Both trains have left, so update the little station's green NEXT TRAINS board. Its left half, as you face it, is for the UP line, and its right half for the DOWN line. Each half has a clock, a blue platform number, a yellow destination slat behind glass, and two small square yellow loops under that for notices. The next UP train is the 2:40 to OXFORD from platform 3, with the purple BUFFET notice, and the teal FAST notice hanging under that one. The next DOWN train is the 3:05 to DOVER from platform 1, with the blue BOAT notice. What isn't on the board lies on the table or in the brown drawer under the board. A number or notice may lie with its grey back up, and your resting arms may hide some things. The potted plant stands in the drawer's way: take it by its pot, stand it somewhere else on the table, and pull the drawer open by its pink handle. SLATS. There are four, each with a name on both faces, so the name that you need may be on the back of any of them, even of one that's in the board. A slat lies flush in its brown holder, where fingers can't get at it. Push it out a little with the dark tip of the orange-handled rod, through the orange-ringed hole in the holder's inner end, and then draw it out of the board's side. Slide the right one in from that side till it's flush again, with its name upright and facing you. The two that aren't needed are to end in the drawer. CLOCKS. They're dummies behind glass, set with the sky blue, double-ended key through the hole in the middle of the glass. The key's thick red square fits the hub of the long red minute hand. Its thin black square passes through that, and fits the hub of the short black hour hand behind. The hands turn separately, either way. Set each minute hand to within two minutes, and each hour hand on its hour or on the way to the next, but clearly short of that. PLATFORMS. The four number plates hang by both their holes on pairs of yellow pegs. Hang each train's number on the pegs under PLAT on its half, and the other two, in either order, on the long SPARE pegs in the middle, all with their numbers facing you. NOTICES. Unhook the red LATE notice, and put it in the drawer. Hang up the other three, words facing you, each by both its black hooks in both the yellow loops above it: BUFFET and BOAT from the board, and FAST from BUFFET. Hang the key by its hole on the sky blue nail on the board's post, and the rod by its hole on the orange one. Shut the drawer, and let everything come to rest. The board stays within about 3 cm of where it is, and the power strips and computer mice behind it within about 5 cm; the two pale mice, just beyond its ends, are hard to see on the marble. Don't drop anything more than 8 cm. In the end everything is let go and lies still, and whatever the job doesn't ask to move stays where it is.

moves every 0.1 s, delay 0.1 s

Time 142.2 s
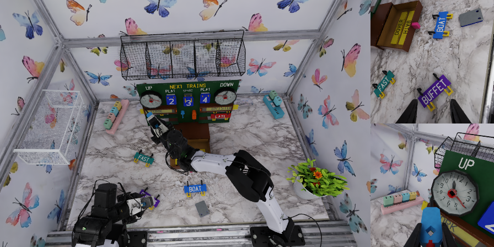C556 R462677379443497582579474555026 L459705303553571546531534411040

R501505502500503499490 L496503501498497502500
R500505502 L496503502498497502500
R500504501 L497502502499498502500
L498502502
R499498499
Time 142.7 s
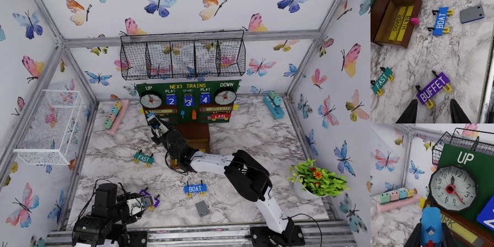C556 R462679380445499584581473553026 L458706303551573545532532411040

R499496499
R499496500
R500497500
hold
hold
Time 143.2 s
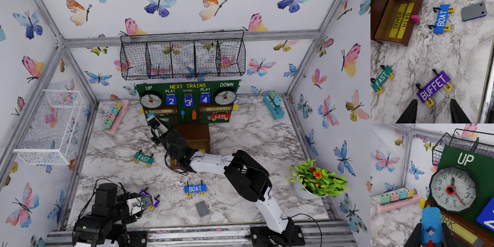C556 R462679380445498584581473552026 L458706303550574545533532411040

hold
hold
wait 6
R499498500499507499490
R498496499499515498490
R496493499499522498490
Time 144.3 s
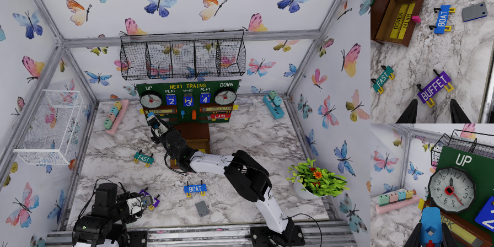C556 R462678380448497585583473550026 L458706304550573546533533411040

R496497498498525496490
R501502500496527494490
R506507503495529493490
R509507505495531492490
R509507503495531492490
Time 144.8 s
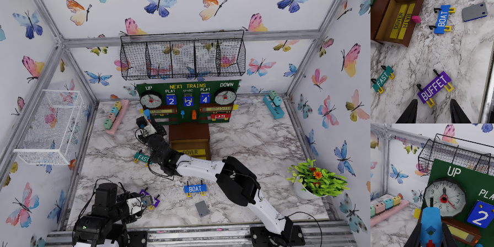C556 R458671379473496596593475525026 L458706304550573546533533411040

R509510501495522491490
R509513500495514491490
R509514500496508492490
R506511501497505494490
R503508502498503495490
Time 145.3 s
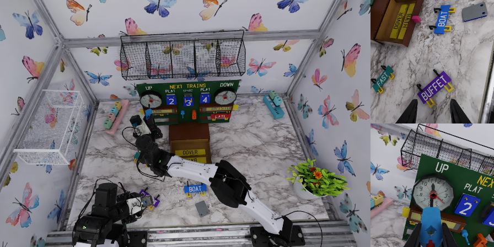C556 R459671379493498600596471506026 L458706304550573546533533411040

R502508502498502496490
R500507502498501497490
R500505501
hold
hold
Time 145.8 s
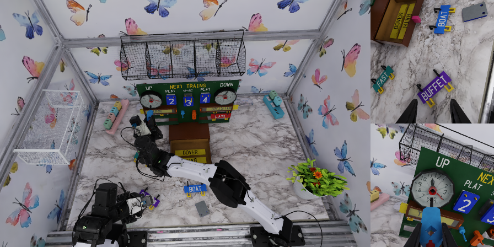C556 R459674379495501600594467505026 L458706304550573546533533411040

hold
hold
hold
R500498500
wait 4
R500498504
R501497508
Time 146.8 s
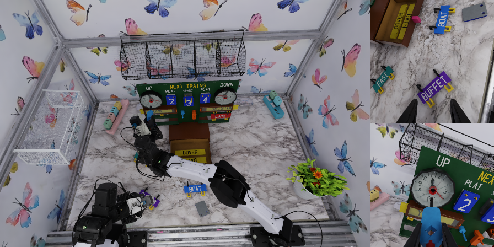C556 R459674379495501600594467505026 L458706304550573546533533411040

R501498510500500499490
R502502513
R501505512
R499507511499500497490
R498506509499499497490
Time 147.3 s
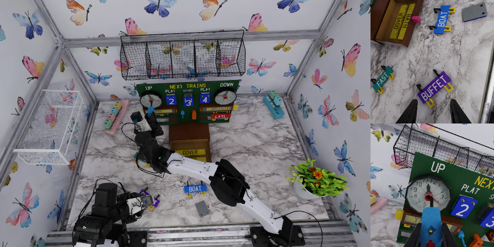C556 R460671382497500600595469503026 L458706304550573546533533411040

R497506507499499497490
R498506505499499497490
R498505505499499497490
R498506504499498497490
R499505504499498497490
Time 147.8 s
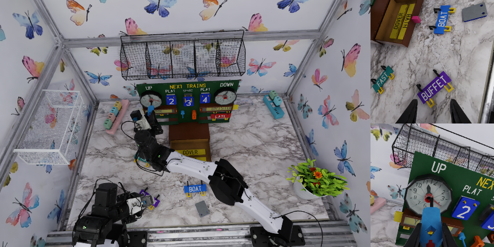C556 R460671384498500600595469502026 L458706304550573546533533411040

R499506504499498497490
R499506503499499497490
R499505503
R499505502
R499505502
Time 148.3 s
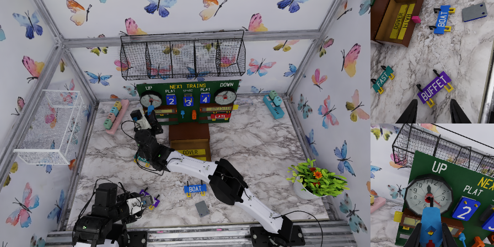C556 R460672384497500600595468503026 L458706304550573546533533411040

R499504502
R499503502
R499503502
R499503502
R499503502
R500503501
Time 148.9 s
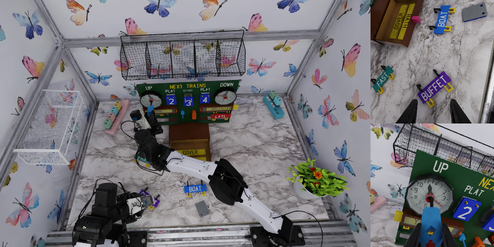C556 R459672384496501600594467503026 L458706304550573546533533411040

hold
R501495497
R501495497
R500495496501500500490
R498495496
R499495496
R500495497
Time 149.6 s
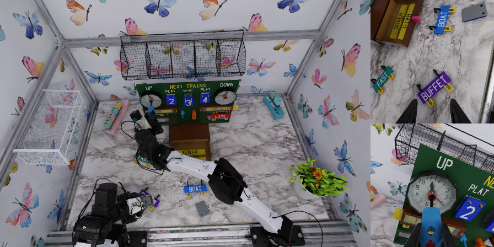C556 R459674385496501600593465504026 L458706304550573546533533411040

R500496498
R500496498
R500495498
R500496498
R500496498
R500496498
R499497498
R500498498
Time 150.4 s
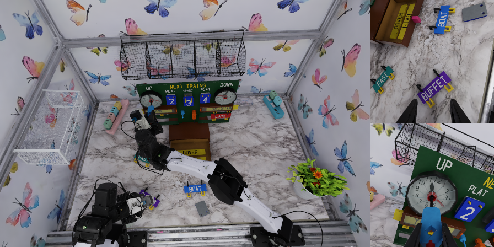C556 R459674385496501600594465504026 L458706304550573546533533411040

R500498499
R501498499
R501498500
R501499500
R501498500
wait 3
R501499502
R502498503
R502499504
R502498505500500501490
R501498504
R500498503
R500498503
R500498503
R500498503
R500499503
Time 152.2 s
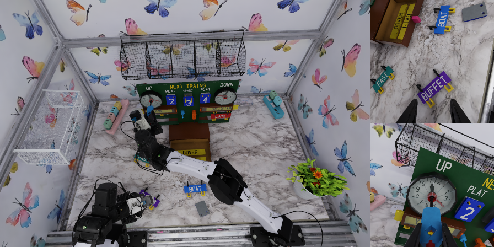C556 R459673385496500600594466504026 L458706304550573546533533411040

R500502503
R501503502
R501503502
R500503502
R500503501
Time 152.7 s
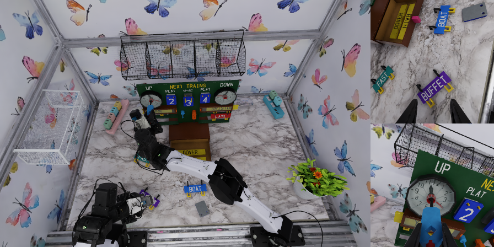C556 R459672385496500600594467504026 L458706304550573546533533411040

R500503501
R500503501
R500503501
R500503501
R500503501
R500503501
R500503501
R500502501
R500502501
R500502501
R500502501
R500502501
R500502501
R500502501
R500502501
R500502501
R500502501
R500502503
R500502505
R500502507
R500502509
R500502511
R500502513
R500498507
R499498500
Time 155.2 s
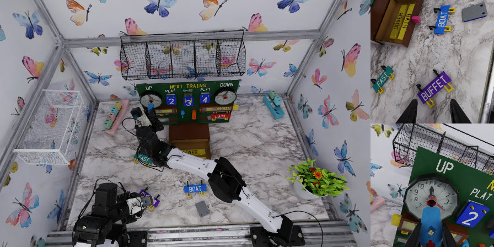C556 R459673389495501600594466505026 L458706304550573546533533411040

R499498497
R499498497
R499498497
R499498497
R500498497
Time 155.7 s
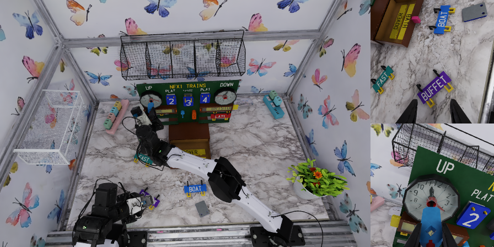C556 R459673389495501600594466505026 L458706304550573546533533411040

R499498497
R499498497
R499498497
R500498498
R501498499
R501498499
R501498499
R501498499
R501498499
R501498499
R501498499
R501498499
R501498500
R501498500
hold
R500498499500500509490
R499498498500499516490
R499498498500499523490
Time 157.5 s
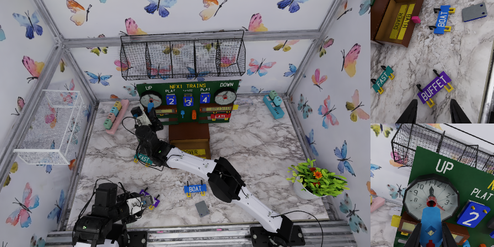C556 R459673389496501600594467504026 L458706304550573546533533411040

R499498498500500526490
R500498498500499528490
R500498498500499528490
R501499499500500529490
R501499499499500529490
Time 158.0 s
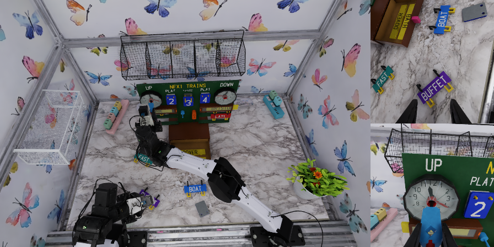C556 R459673389496501600600498504026 L458706304550573546533533411040

R501498499499499529490
R501499500499499529490
R501498499499499528490
R501499499499499528490
R501499499499499528490
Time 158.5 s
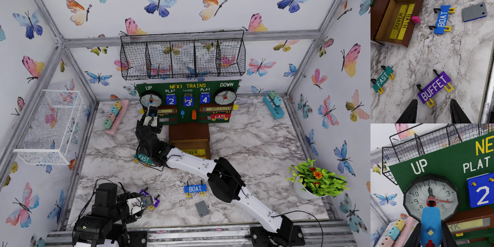C556 R459673389496501600594533504026 L458706304550573546533533411040

R502499500499499528490
R502499500499499528490
R502499500499499528490
R501499499499499527490
R501499499499499527490
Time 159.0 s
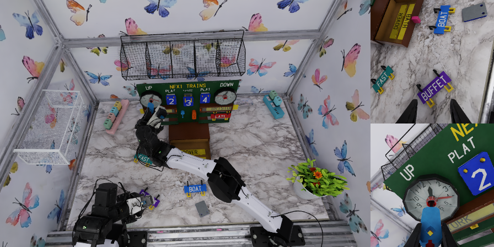C556 R460673389496500600577564503026 L458706304550573546533533411040

R501499499499499527490
R502499500499499527490
R502499500499499527490
R502499500499498527490
R501499499499498527490
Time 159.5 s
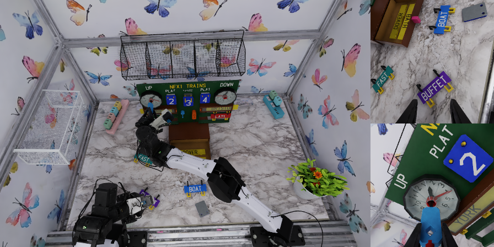C556 R460673389496500600551586502026 L458706304550573546533533411040

R501499499499498526490
R501499499498498526490
R501499499498498526490
R501498499498498518490
R501498499499498509490
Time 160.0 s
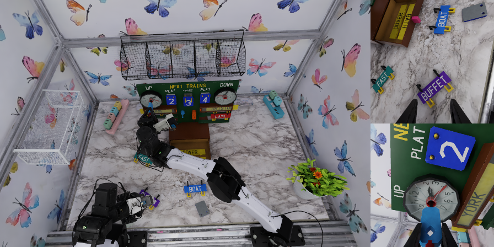C556 R460674389495500600518598501026 L458706304550573546533533411040

R501498499499499503490
R501498499
R501498499
R501498499498499498490
R501498499498499497490
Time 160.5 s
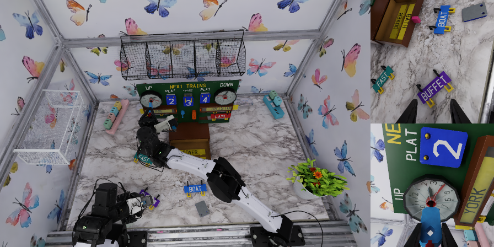C556 R460674389495499600510599501026 L458706304550573546533533411040

R501498499499499497490
R501499499499499497490
hold
hold
hold
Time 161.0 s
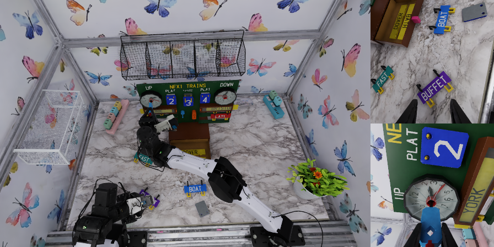C556 R460673389494501600512599500026 L458706304550573546533533411040

hold
hold
R499499499500500494490
R499499497501500489490
R499499494501500490490
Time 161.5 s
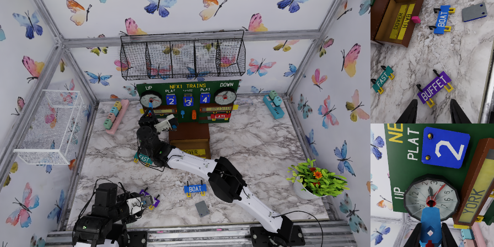C556 R460673389494501600515599500026 L458706304550573546533533411040

R500499491501501494490
R500499488
R500499487
R501497481
R502498475
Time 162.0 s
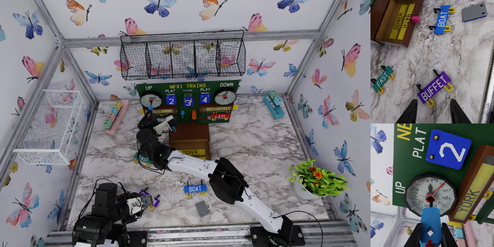C556 R461674385494502600524597500026 L458706304550573546533533411040

R515496475501500498490
R527492479502500495490
R538486484503500494490
R542479490505500494490
R544480495506500494490
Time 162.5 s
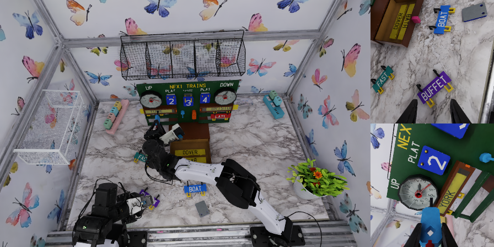C556 R470678375494505600538592497026 L458706304550573546533533411040

R543484498505500492490
R529487500505499495490
R527488500504498494490
R528489499504496492490
R535491499504496489490
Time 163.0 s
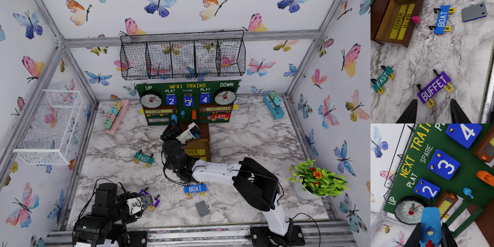C556 R487676374498504600551586498026 L458706304550573546533533411040

R527488501504497493490
R526487503505497493490
R526489503504496492490
R534493502503496489490
R526491504504496492490
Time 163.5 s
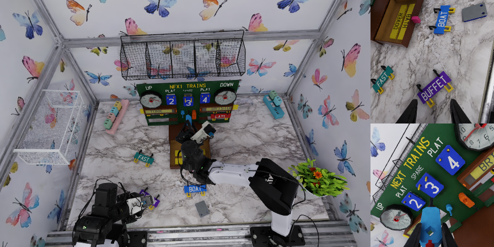C556 R503676374498504600566575498026 L458706304550573546533533411040

R525489505504496492490
R525490506504495491490
R532493506504495489490
R525491507504496492490
R523489508504495492490
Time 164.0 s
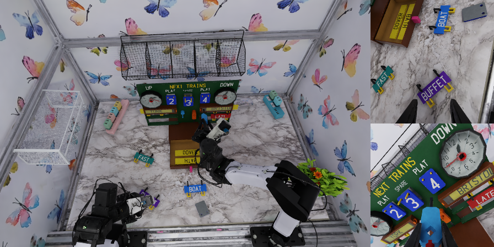C556 R519675376500504600577563497026 L458706304550573546533533411040

R523490508504495490490
R528492508504495489490
R524492509504496491490
R517491509505495493490
R511490508505494494490
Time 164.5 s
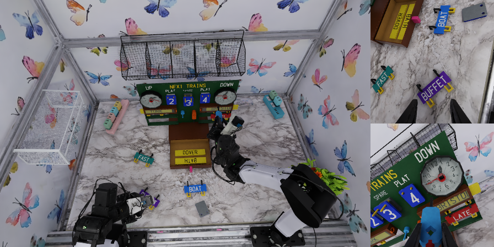C556 R534675379501504600586551497026 L458706304550573546533533411040

R511491508504494495490
R510490508504495496490
R506490507505495497490
R502492505504495498490
R501494504504495498490
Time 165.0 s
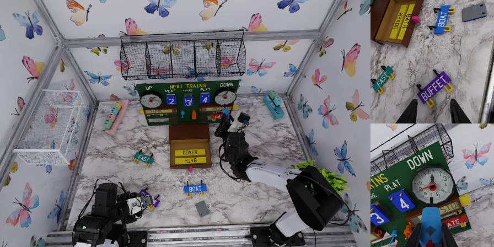C556 R540675381500504600591542499026 L458706304550573546533533411040

R502491504504496499490
R503490505504496500490
R503490505504496500490
R501492504504496501490
R497494503503496501490
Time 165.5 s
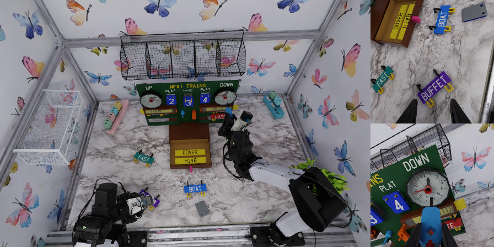C556 R544674383499504600592538500026 L458706304550573546533533411040

R495495503503496502490
R494494502504497502490
R495494502504497502490
R495494502504497503490
R496494502503498503490
